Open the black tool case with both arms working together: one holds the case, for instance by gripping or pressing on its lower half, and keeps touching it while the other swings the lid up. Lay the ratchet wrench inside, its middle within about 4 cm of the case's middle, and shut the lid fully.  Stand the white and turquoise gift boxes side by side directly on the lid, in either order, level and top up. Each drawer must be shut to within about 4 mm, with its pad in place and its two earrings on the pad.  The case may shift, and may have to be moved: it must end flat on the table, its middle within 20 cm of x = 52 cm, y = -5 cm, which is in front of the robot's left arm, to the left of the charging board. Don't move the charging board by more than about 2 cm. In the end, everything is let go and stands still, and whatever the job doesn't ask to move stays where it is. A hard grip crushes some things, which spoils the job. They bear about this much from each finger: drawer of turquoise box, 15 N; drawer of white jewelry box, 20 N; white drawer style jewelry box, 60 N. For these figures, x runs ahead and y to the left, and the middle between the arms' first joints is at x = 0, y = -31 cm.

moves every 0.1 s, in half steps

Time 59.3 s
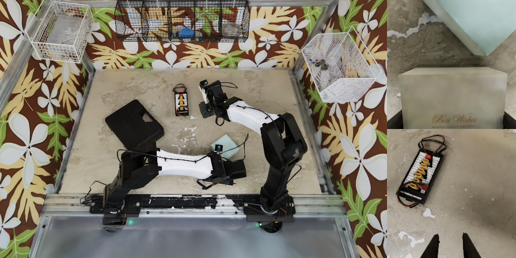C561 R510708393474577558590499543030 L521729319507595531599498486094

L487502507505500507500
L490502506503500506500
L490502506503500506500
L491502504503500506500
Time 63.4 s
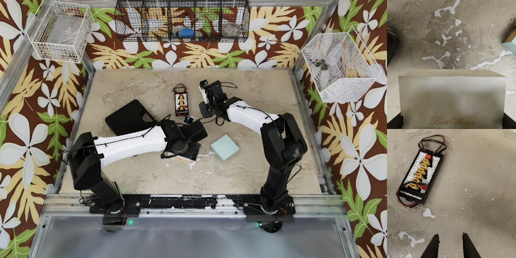C561 R510708393474577558590499543030 L485706338503595530595507471090

L450480540498528486500
L454482537501526485500
R515496476495498504540 L453482539501528485500
R530492450493494510540 L453482539501530485500
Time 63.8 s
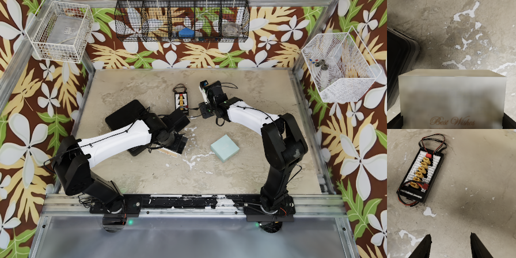C561 R511709391473578557590500543059 L473706345505596528593506464090

R541488434492492512540 L455480540503530486500
R545484431492488516525 L454482541503530486500
R547486432492488516516 L454482541504530484500
R545494431490488515500 L456482540506530485500
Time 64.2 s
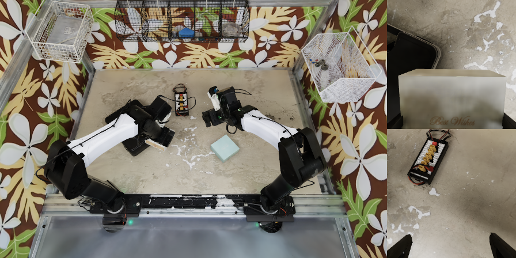C561 R518705380465577553588508547094 L461705352507596525591504458090

R540496426487486516500 L456480542506532485500
R540496424487484516500 L457480543508532484500
R540498424487484516500 L457478543508532484500
R540500419485484515500 L457478548510532485500
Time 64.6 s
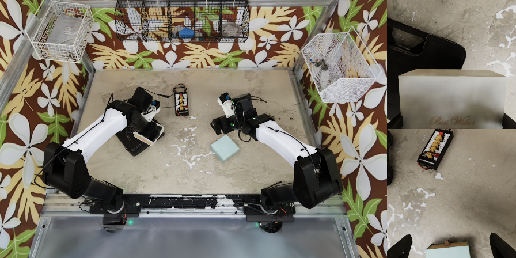C561 R526703369456575549585516550094 L448705358510597523587503451090

R539500416485482517500 L458476550510534485500
R538502418483482516500 L459476553510532485500
R529512427485482512500 L458476555510532485500
R520522436486484511500 L456476554510532485500
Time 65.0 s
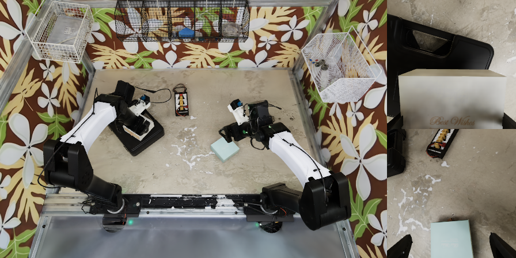C561 R533701360449573545581523553094 L438705364513597522584501445090

R515530445486486509500 L459476553509532487500
R508538459487488507500 L456476554511532488500
R504540475493492505500 L454478555511532488500
R497542485494494503500 L455478551511530488500
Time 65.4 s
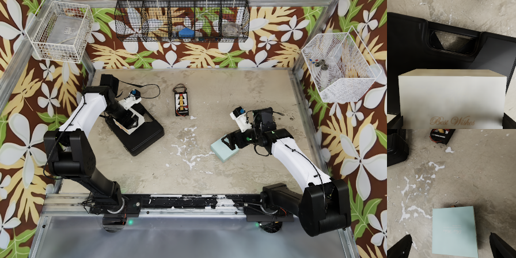C561 R535707353445574539578529555094 L425705372516597519578500437090

R497528494498496504500 L452478554512530486500
R496512503 L452480554512532486500
R496504507 L456480549512532486500
R495504504 L471498539511526488500
